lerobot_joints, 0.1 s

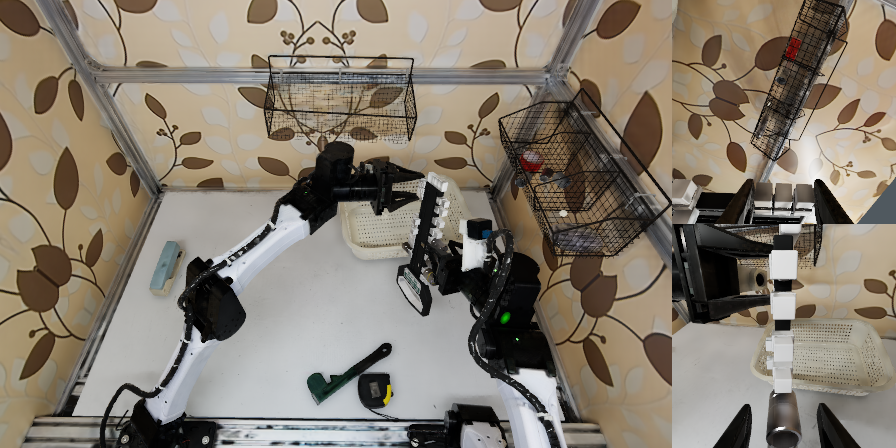R joints -4 43 44 -17 -23 2, 294 -259 303, 90 34 -26, 31 -94 -15, 46. L joints -42 138 140 -10 42 -108, 415 -214 353, 11 -99 -8, 37 -3 93, 40. Camera -116 -59 889, 63 1 -78, 1 -100 -1
{"right_j1.pos": -4.1, "right_j2.pos": 42.8, "right_j3.pos": 43.9, "right_j4.pos": -16.6, "right_j5.pos": -23.3, "right_j6.pos": 2.5, "right_grip.pos": 50, "left_j1.pos": -41.6, "left_j2.pos": 137.6, "left_j3.pos": 139.9, "left_j4.pos": -9.5, "left_j5.pos": 41.5, "left_j6.pos": -107.6, "left_grip.pos": 43}

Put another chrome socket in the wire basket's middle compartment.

{"right_j1.pos": -3.8, "right_j2.pos": 42.0, "right_j3.pos": 43.9, "right_j4.pos": -17.5, "right_j5.pos": -22.5, "right_j6.pos": 2.3, "right_grip.pos": 0, "left_j1.pos": -41.5, "left_j2.pos": 137.7, "left_j3.pos": 139.7, "left_j4.pos": -9.4, "left_j5.pos": 41.3, "left_j6.pos": -107.6, "left_grip.pos": 0}
